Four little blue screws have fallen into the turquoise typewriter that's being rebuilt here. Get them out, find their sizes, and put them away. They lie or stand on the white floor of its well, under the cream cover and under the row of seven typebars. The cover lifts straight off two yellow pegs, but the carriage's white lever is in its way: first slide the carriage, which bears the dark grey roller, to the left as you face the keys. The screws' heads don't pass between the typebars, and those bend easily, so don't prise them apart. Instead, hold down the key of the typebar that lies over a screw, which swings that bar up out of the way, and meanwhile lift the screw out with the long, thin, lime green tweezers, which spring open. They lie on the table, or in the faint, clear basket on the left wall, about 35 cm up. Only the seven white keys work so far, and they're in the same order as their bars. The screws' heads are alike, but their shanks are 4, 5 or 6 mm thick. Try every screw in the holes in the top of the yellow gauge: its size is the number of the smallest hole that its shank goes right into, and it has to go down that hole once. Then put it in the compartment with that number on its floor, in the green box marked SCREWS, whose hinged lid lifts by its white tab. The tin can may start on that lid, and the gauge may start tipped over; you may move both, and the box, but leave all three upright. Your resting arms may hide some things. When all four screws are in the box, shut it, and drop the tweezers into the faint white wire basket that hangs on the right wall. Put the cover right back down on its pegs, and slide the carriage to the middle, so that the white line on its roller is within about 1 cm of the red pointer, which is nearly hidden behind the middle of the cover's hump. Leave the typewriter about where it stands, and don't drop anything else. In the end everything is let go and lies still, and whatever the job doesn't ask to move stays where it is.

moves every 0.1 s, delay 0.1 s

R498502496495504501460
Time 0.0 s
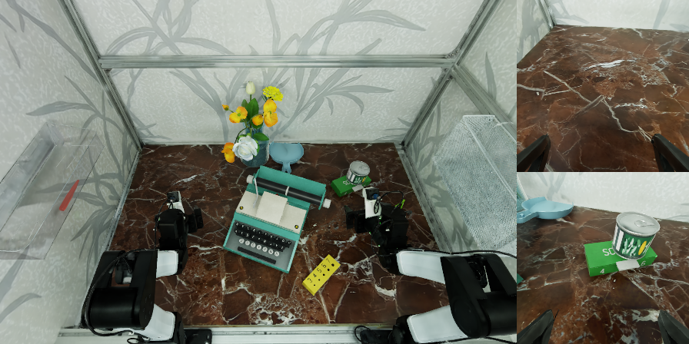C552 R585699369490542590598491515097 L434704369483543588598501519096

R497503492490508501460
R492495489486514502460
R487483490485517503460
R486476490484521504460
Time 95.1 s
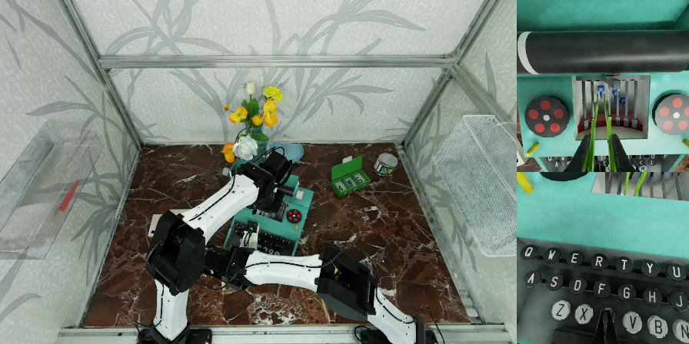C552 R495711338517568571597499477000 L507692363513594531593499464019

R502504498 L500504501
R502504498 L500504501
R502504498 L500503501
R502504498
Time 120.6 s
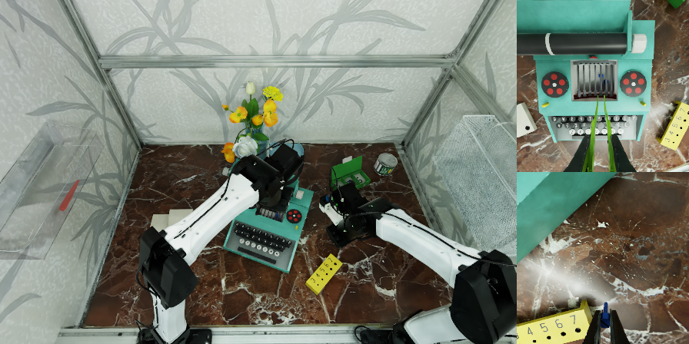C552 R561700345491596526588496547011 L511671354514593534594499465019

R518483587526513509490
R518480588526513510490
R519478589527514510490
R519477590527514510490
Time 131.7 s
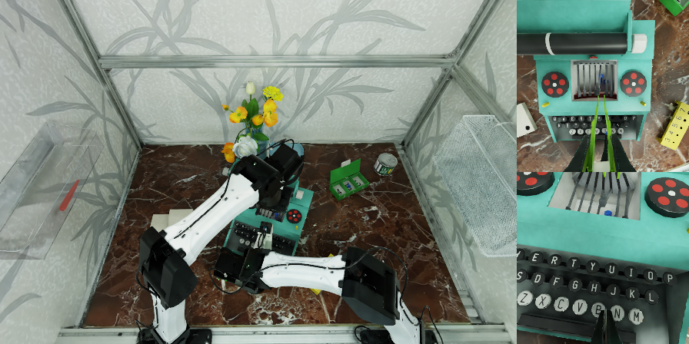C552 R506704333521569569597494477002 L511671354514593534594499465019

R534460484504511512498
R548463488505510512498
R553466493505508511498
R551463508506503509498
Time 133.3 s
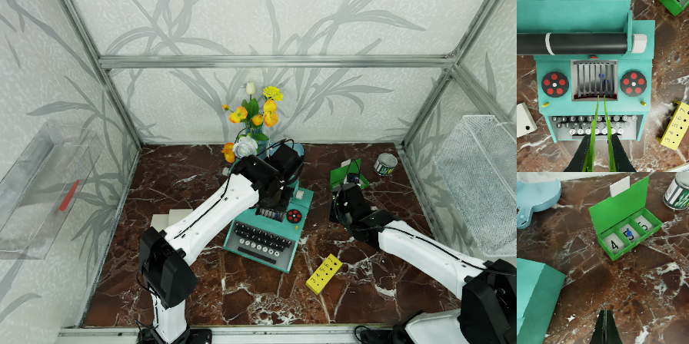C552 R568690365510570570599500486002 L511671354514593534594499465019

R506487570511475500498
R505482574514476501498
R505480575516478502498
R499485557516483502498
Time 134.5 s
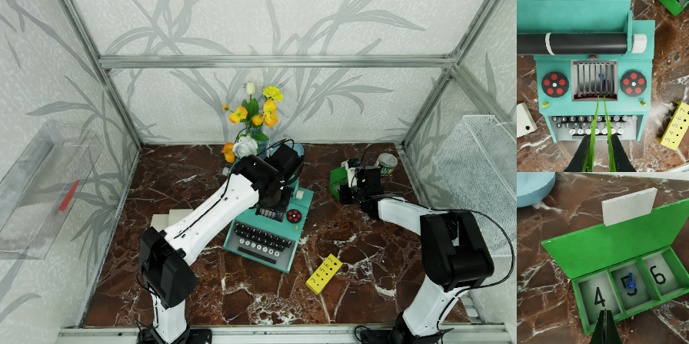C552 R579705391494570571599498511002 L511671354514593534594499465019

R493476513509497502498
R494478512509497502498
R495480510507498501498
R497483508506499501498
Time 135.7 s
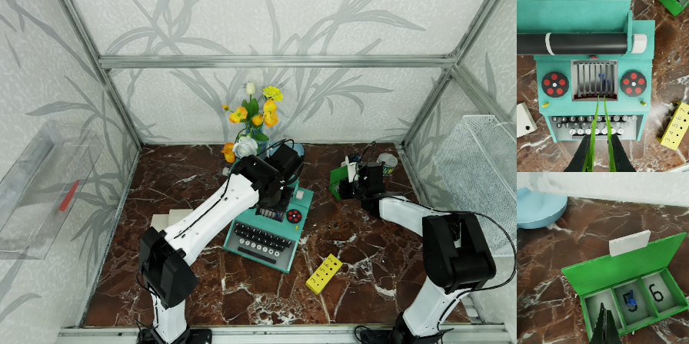C552 R577699394490564576599498514002 L511671354514593534594499465019

R500503499
R500503499
R500502499
R500502499
R500502499
R500502499
R500502499
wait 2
R499506501
R497511503501500500498
R497520504
R496530504
R498536501
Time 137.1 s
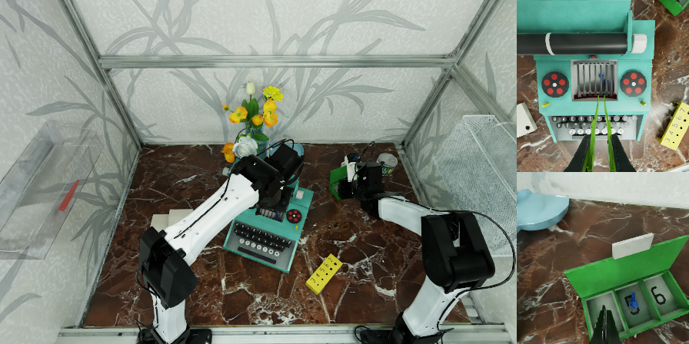C552 R576700395490563577599499514002 L511671354514593534594499465019

R500536497
R501528495
R502522496499501500498
R501518497
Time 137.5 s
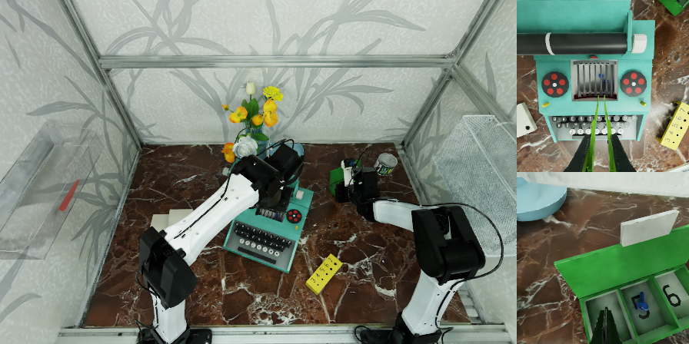C552 R576706395489563577599499515002 L511671354514593534594499465019

R501517496
R502518495497501499516
R502518495497500499516
R502518494497500499512
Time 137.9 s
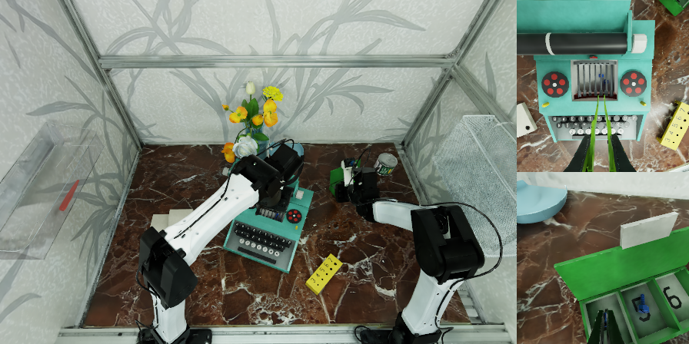C552 R576706396489562578599499514011 L511671354514593534594499465019

R502518495497500499500
R502516494497500499500
R502510496
R501503499
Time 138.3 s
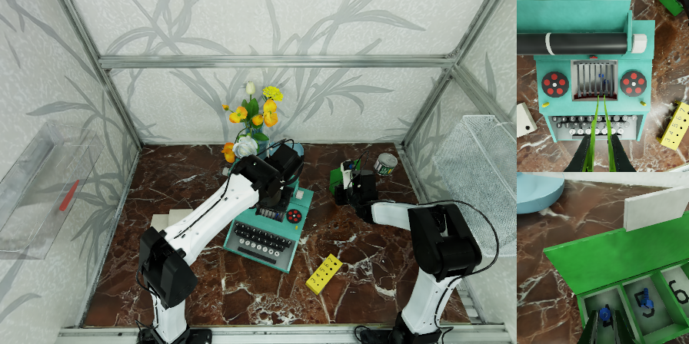C552 R576710395490564576599499514017 L511671354514593534594499465019

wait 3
R501494497499500499500
R501488495498500499500
R502475493
R502462491
R501458495500500500500
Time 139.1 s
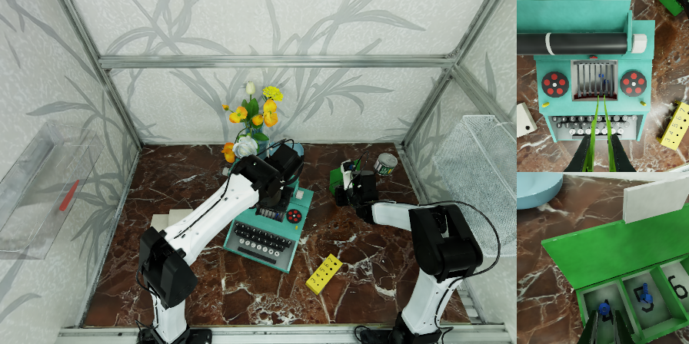C552 R576710393490566574599499514017 L511671354514593534594499465019

R500458500503500500500
R499469503503500500500
R499479502
R499482502
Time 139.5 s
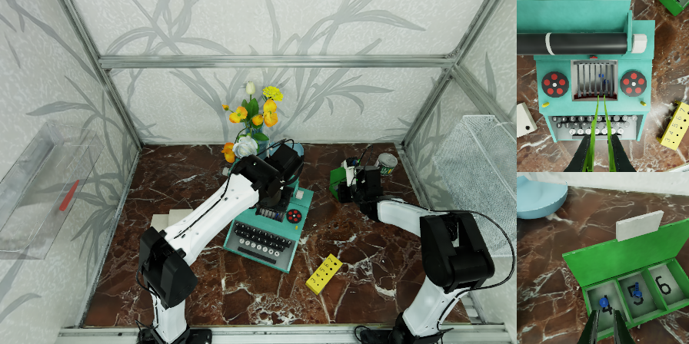C552 R576703392490566574599499514017 L511671354514593534594499465019

R499480503503500500500
R499479504504500501500
R499479505504500501500
R499480505504500501500
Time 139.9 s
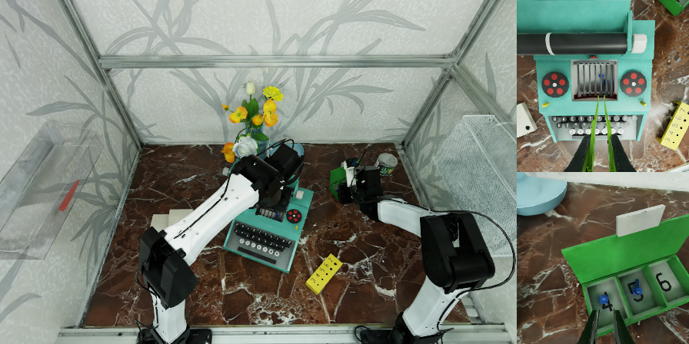C552 R576703391490567574599499514017 L511671354514593534594499465019

R499485504503500500500
R499494501
hold
R500503499
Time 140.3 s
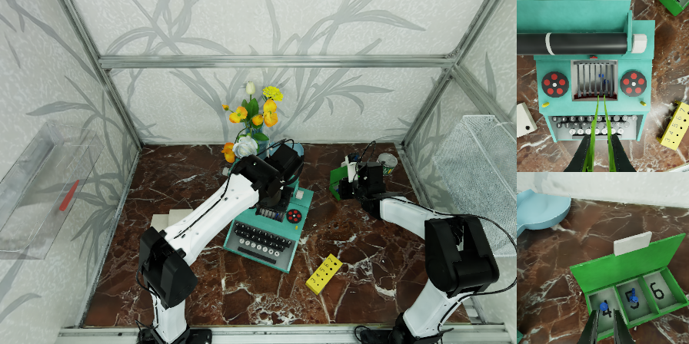C552 R576698393490564576599499514017 L511671354514593534594499465019

R500503499
R500502500
hold
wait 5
R498502489499503500483
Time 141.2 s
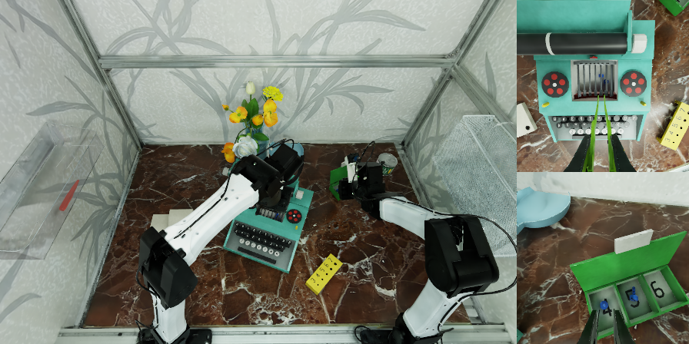C552 R576698393490564576599499514017 L511671354514593534594499465019

R496502477498505500483
R488503454496508500495
R484503437495511501500
R480503428495513501500
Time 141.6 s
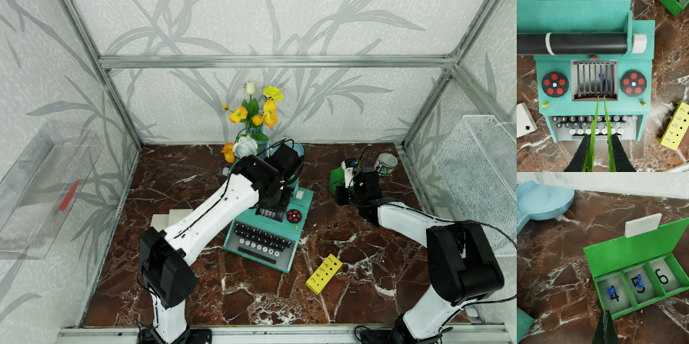C552 R572698385493566575599498512000 L511671354514593534594499465019

R481505427495515501500
R482508429494517500500
R483510430494519499500
R481511433494519499500
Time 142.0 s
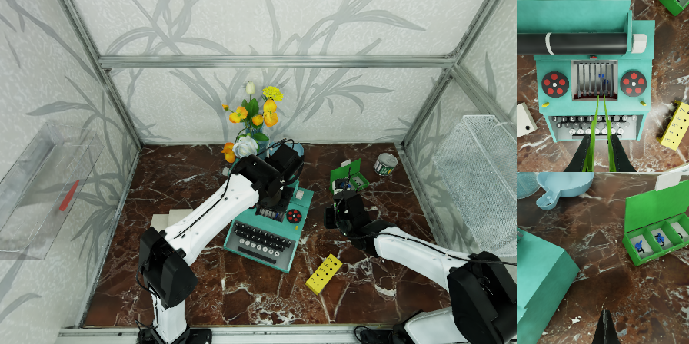C552 R559696363496568574600499506000 L511671354514593534594499465019

R480512434494520498500
R478512439495520497500
R473507446497520497500
R465505458499520497500
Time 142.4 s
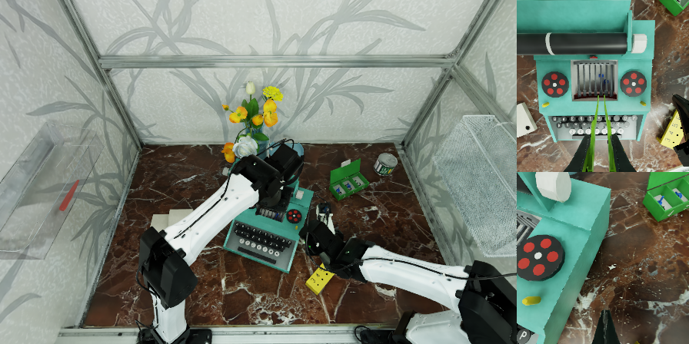C552 R543698342502572570600499499000 L511671354514593534594499465019

R462505465500520496500
R459504478501518496500
R457500488502516495500
R455499502503514496500
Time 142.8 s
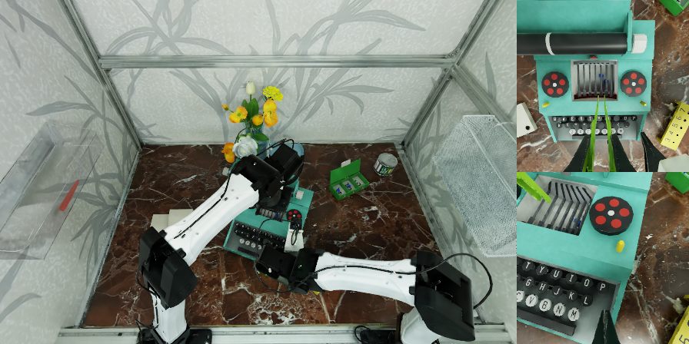C552 R522698331508573568599500488000 L511671354514593534594499465019

R454501511503512496500
R473516512503509495500
R493531508502507494500
R511533502501505492500
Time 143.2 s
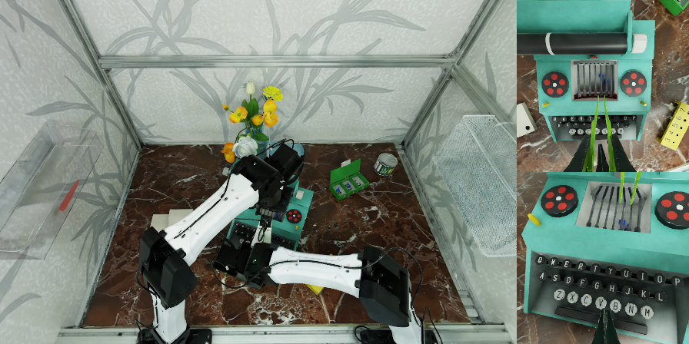C552 R502698334510572569598505480000 L511671354514593534594499465019

R514526501501503492500
R514518501501502493500
R514513501501502493500
R514512501501502493500
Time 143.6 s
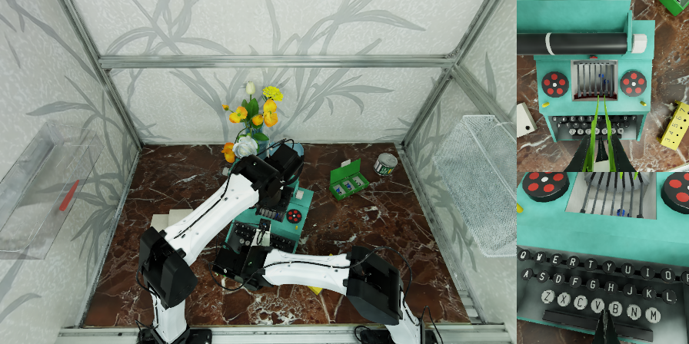C552 R502703334513572568598504478000 L511671354514593534594499465019

R514512501501502493500
R514512501501502493500
R514512501501502493500
R512511501501502493500
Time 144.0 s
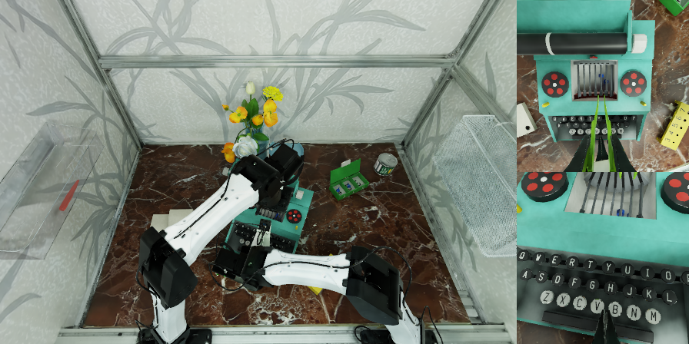C552 R503704334513572568597503478000 L511671354514593534594499465019

R509507501501501495500
R507503501501501497500
R504499501
R502498501
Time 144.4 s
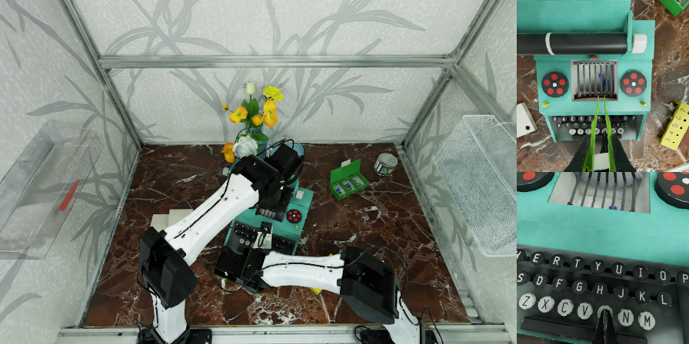C552 R505707334518570569597498477000 L511671354514593534594499465019

R500498500
R499498500
R499498500
R499498500
R499498500
R499498500
R499498500
R499498500
R499498500
R498500500
R497503499
R497507499
R497512500
R497515500
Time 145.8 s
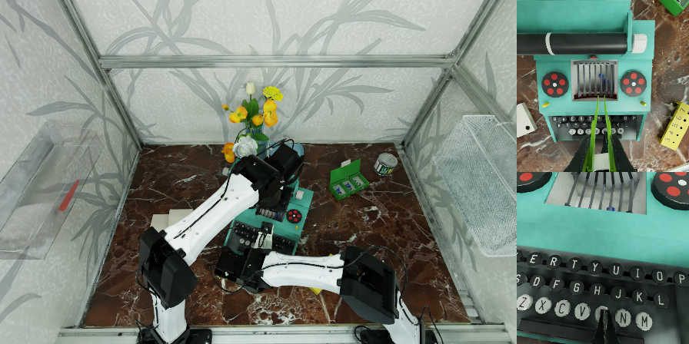C552 R505706334518570569597498476000 L511671354514593534594499465019

R499519500
R500519499
R501517498
R501515498
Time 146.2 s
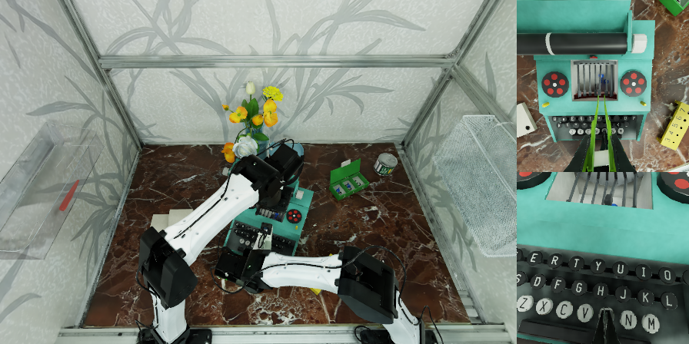C552 R505708334517570570597500476000 L511671354514593534594499465019

R502514498
R501514498
R502513498
R501511498
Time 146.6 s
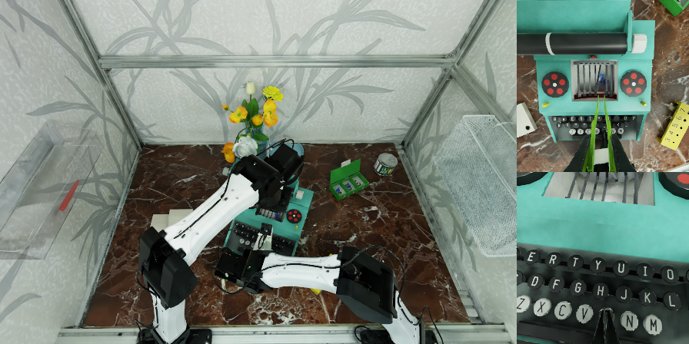C552 R505709335517570570597500476000 L511671354514593534594499465019

R502507498
R501504498
R501504498
R501504498
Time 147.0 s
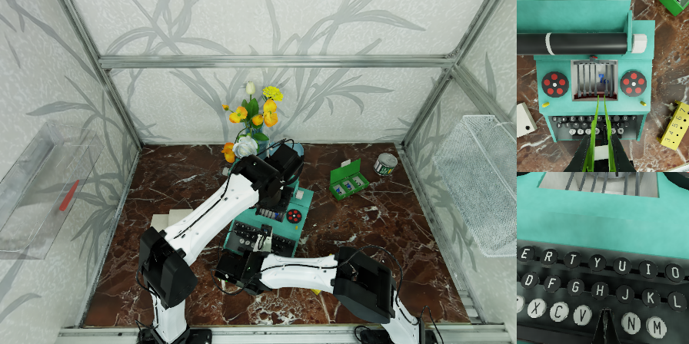C552 R505711335517569570597500476000 L511671354514593534594499465019

R501504498
R501504498
R501504498
R501504499
R501504499
R501504499
R501503498
R501503498 L501503501
R501503499 L502506503
R501503499 L502511505
R501503499 L503517507
R501503499 L503521507
R501503499 L503522509499500501500
R501502499 L503521509
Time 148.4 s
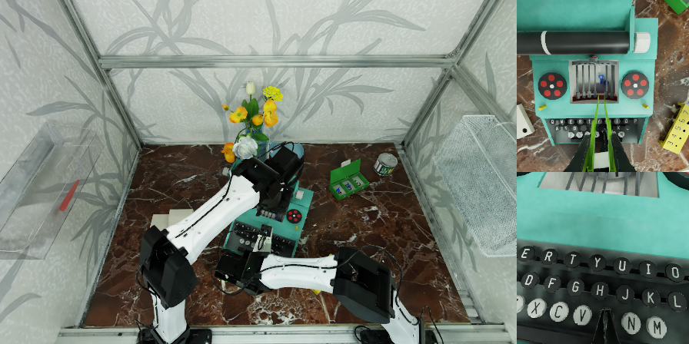C552 R505711335518569570597500476000 L511675354514593534594499465019

R501502499 L504521509
R501502499 L503523508
R501502499 L503523507
R501502499 L502521506
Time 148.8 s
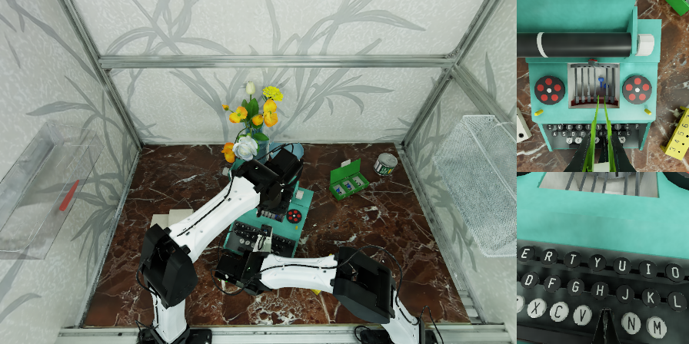C552 R505711335518569570597500476000 L511677355514593535594499465019

R501502499 L502519505
R501502499 L502516504
R501502499 L502514504
R501502499 L501514503498501502500
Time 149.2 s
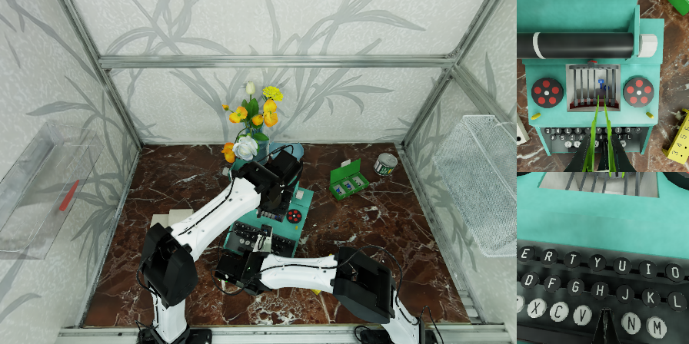C552 R505711335518569570597500476000 L512679356515592535594499465019

R501502499 L501514503497501502500
R501502499 L500514503497501502500
R501502499 L501512502
R501502499 L501506501
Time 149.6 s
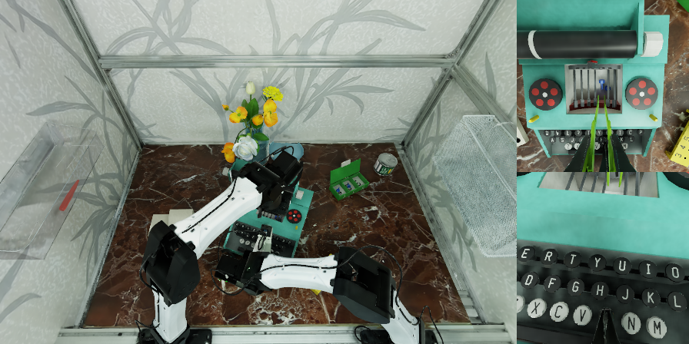C552 R505711335518569570597500476000 L511682357513593534594500465019

R501502499
R501502499
R501502499
R501502499
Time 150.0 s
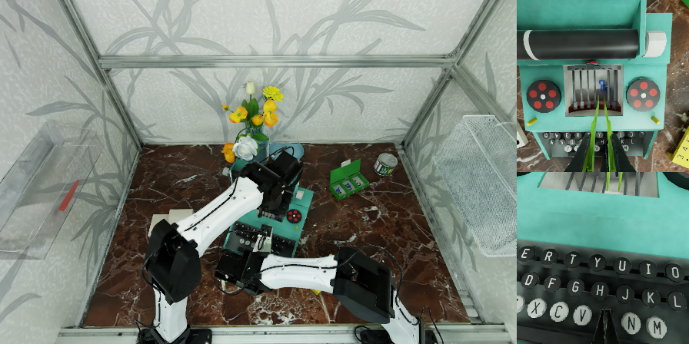C552 R505711335518569570597500476000 L512682357513593533593500464019

R501502499
R501502499
R501502499 L500501500
R501502499 L500502501
R501502499 L500505502
R501502499 L501507503
R501502499 L501509503
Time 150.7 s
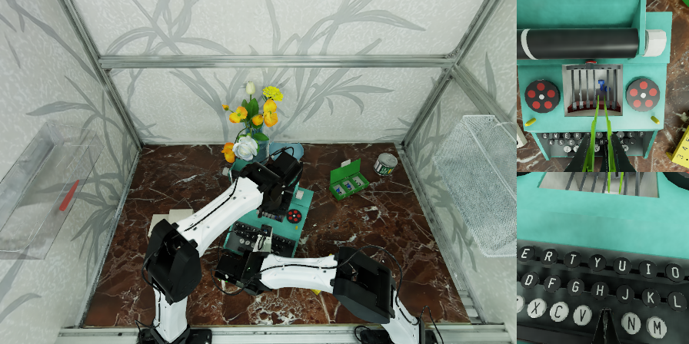C552 R505711335518569570597500476000 L512683357513593533593499464019

R501502499 L502509504
R501502499 L502510504
R501502499 L503511505
R501502499 L503511505
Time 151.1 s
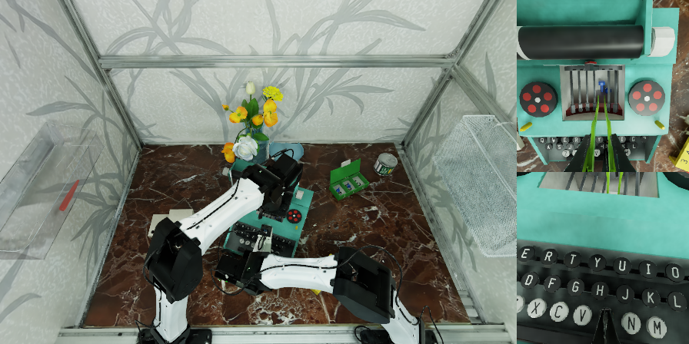C552 R505711335518569570597500476000 L512686358513594533593499464019

R501502499 L502511505
R501502499 L502511505
R501502499 L502511505
R501502499 L503510505
